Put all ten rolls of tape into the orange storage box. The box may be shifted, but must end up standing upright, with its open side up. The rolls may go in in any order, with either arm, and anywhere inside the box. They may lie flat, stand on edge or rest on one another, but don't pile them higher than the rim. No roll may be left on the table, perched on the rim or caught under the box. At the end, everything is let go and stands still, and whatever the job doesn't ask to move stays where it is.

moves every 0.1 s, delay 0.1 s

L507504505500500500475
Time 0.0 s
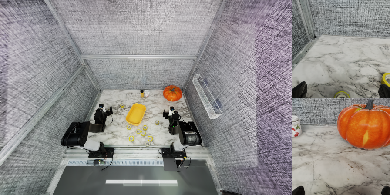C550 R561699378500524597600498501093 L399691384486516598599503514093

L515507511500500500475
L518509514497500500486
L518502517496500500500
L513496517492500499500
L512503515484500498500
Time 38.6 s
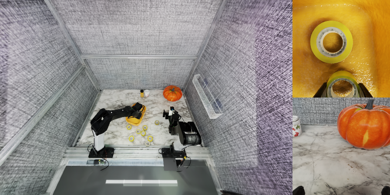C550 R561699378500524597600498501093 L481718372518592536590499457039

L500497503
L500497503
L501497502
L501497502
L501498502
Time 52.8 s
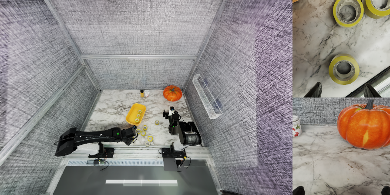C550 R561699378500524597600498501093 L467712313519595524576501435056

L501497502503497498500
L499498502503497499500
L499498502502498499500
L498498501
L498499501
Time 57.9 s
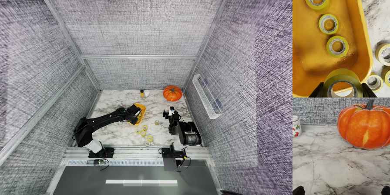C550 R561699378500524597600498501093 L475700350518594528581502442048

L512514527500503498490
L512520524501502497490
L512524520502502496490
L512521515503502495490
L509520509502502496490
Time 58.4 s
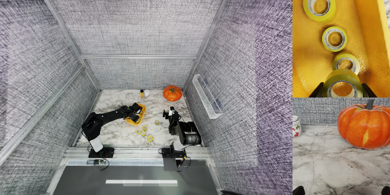C550 R561699378500524597600498501093 L476709358516595526581502441048

L507512506501501496490
L507504505501501497490
L506500504501501497490
L505499502
L504500501
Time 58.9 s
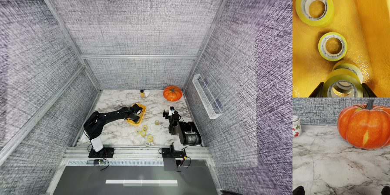C550 R561699378500524597600498501093 L477713360518594527580502440048

L503500501
L503500501
hold
hold
hold
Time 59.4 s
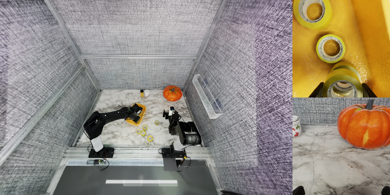C550 R561699378500524597600498501093 L478714360520594527580501439048

hold
hold
R492497494502500500473 L500499501501500500514
R485494487504500500473 L500499501501500500509
R483495484501500500485 L498482501502500499506
R486492485499501500500 L495466501503500497500
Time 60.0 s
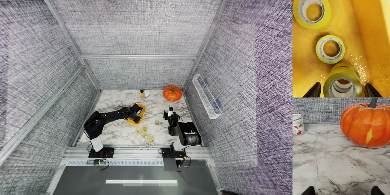C550 R558699376498524597600497503067 L478714360520594527580500439057

R492497489493502500500 L480454500503497497500
R493510487485501499500 L468444500505494496500
R493522486477500498500 L448449499505488497500
R492524487473499498500 L433462496503483499500
R491525486470499498500 L420481491500479501500
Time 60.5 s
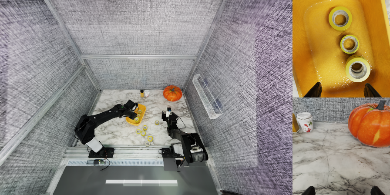C550 R552696372496530595600496506067 L468698363523591535584499446056

R490528483467498497500 L415492489499476502500
R489531479463498496500 L415495489499476502500
R489531475461497495500 L417493491500476501500
R488527472460496495500 L425493492501480500500
R488527469458496495500 L433495491500485501500
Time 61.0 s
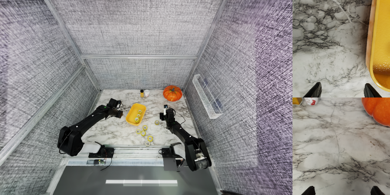C550 R547699370493560579599496512067 L433694363510591541597500477056

R487527466458496495500 L448496490499493501500
R486525464459495495500 L459496491
R486522463464496496500 L472497490
R487518464469497497500 L480496490499504500500
R484516463478499498500 L492496491500505499500
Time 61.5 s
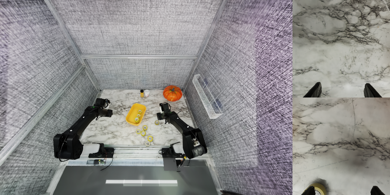C550 R540705364493588547598497521067 L411692363503591542600501491056

R480514463484500499500 L499496493500504499500
R481512467490501499500 L503496493500503499500
R486511473493502499500 L503497494
R496509480495504499500 L503496494
R503505486496504498500 L502496494
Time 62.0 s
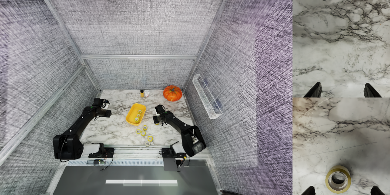C550 R531709354491593534597501525067 L410692362505591542599500488056

R506502491497504498500 L502496495
R506501492497503498500 L502498496
R505501492498502498500 L501500498
R505501492498502498500
R504501493498501498500
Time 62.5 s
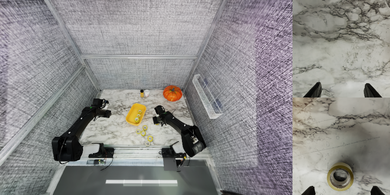C550 R531710353492594533597501523067 L410691361505591542599500487056

R504502495
R503503496
R501502498
hold
hold
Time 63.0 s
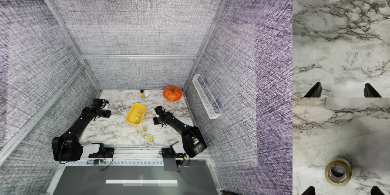C550 R532710351493595532598500522067 L410691361505591542599500487056

hold
R495505503
R491510504
R491519505
R494527505
R497528505
R497525507
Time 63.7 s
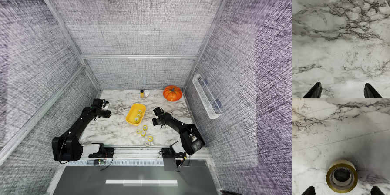C550 R531716351494595530597499522067 L410691361505591542599500487056

R495517509503501502500
R495512509503501502500
R495506508503500502500
R496504507
R497503505
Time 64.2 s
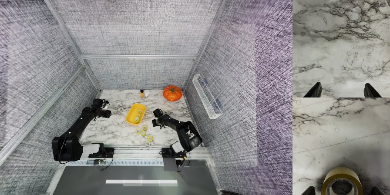C550 R531721351494595531598500522067 L410691361505591542599500487056

R498503504
R498504503
R498504502
R499504502
R499502501
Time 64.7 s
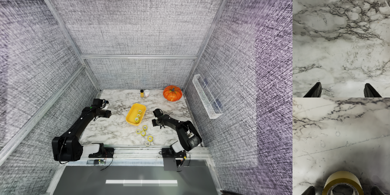C550 R530722352493595532598500522066 L410691361505591542599500487056

hold
hold
hold
hold
R500500499500500500465
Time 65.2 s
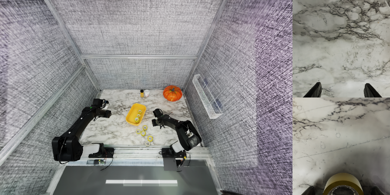C550 R530722353493594532598500522066 L410691361505591542599500487056

R500500500500500500465
R500500500500500500481
R500500500500500500487
R500500500500500500487
R500500500500500500487
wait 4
R495488502
R490476504
R478461509500498500490
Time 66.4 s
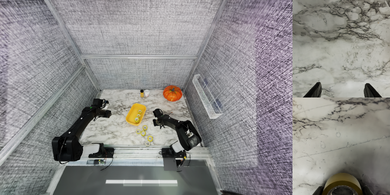C550 R530722352493595532598500522044 L410691361505591542599500487056

R468450515501497500490
R456449519500495500490
R450456519498494498490
R444468519496493496490
R442474520496492496490
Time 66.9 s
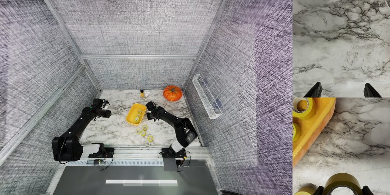C550 R510703362487593534595502532044 L410691361505591542599500487056

R445481519497492496490
R450484518498492496490
R458491515498493496490
R462496514498493497490
R470503511498494497490
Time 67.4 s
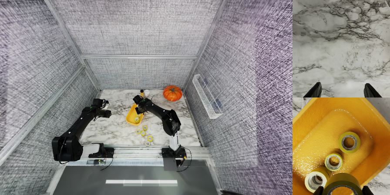C550 R485697372484594531590502543044 L410691361505591542599500487056

R473508510499495497490
R477512507499495497490
R479514507499495498490
R481521507500495499490
R482528508500495499490
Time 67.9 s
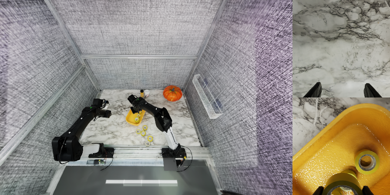C550 R475703376485595528588500548044 L410691361505591542599500487056

R484533507501496500490
R485536507502497501490
R488529505502498502490
R492525504502498502490
R493515504
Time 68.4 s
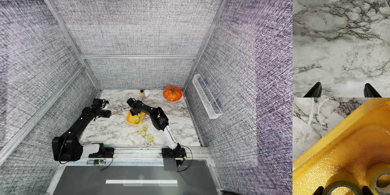C550 R471716377485595527586499551044 L410691361505591542599500487056

R494507503
R495502503
R496502501
R497502500
R498503500
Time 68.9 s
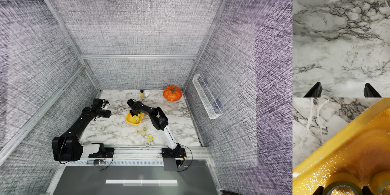C550 R470718378484595528586500551044 L410691361505591542599500487056

R498503499
R499503499
hold
hold
hold
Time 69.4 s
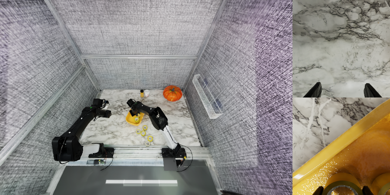C550 R470719378483595528586500552044 L410691361505591542599500487056

hold
R500500500500500500514
R500500500500500500509
R500500500500500500506
hold
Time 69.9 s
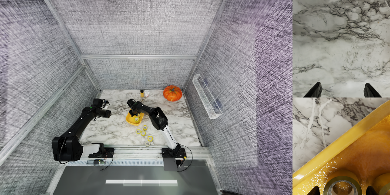C550 R470719378483595528585500552054 L410691361505591542599500487056

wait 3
R501481495501500501500
R502462490502500502500
R507448476502497503500
R512434464503493503500
R517433450503487503500
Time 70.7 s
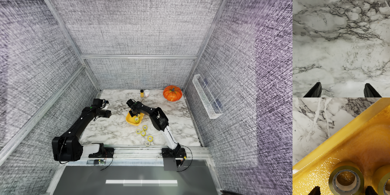C550 R471715374483595527584499554053 L410691361505591542599500487056

R519442442502482502500
R522459436500479500500
R523472434499477499500
R522482438499479499500
R520487443500481499500
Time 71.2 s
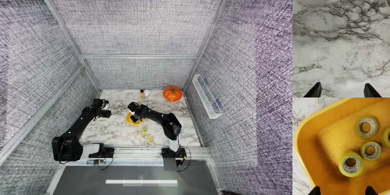C550 R477699351477594523570499572053 L410691361505591542599500487056

R516494454500484500500
R514502461500487501500
R511510471500490502500
R507514477501492503500
R501517486502495505500
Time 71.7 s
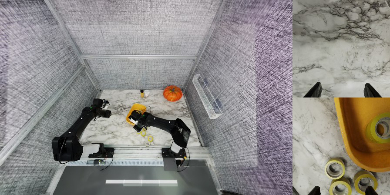C550 R484704333477596516554499584053 L410691361505591542599500487056

R497519492503497506500
R494514498503499506500
R492509501504499507500
R491501504503500506500
R494498503502500505500
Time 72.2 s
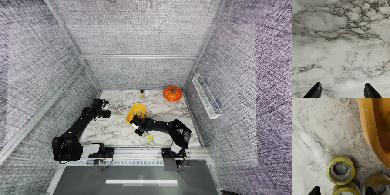C550 R485713329476596515551499586053 L410691361505591542599500487056

R495495503502500503500
R497496501
R499496500
R499496500
R500497501
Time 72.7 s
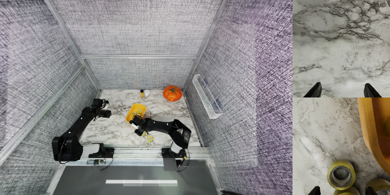C550 R484713329473595516551499586053 L410691361505591542599500487056

R500497501
R500497501
R500497501
R500497501
R500497500
R500497500
R500497500
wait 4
R497511500499501500504
R494522501
